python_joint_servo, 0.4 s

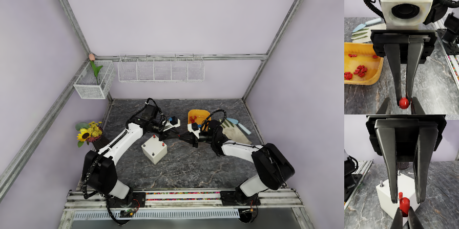R joints 30 89 40 40 -59 -6, 264 7 196, 4 99 -10, 100 -4 -1, 8. L joints -25 87 71 -39 54 50, 269 31 220, -5 -87 -49, -100 5 1, 21. Camera -124 60 877, 63 -1 -78, -2 -100 0
right.servo_j([0.523, 1.558, 0.698, 0.696, -1.023, -0.109])
right.gripper.move(0.008)
left.servo_j([-0.429, 1.525, 1.243, -0.686, 0.943, 0.865])
left.gripper.move(0.021)

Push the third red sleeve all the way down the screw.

right.servo_j([0.523, 1.558, 0.698, 0.696, -1.022, -0.109])
right.gripper.move(0.004)
left.servo_j([-0.430, 1.523, 1.240, -0.682, 0.942, 0.864])
left.gripper.move(0.010)
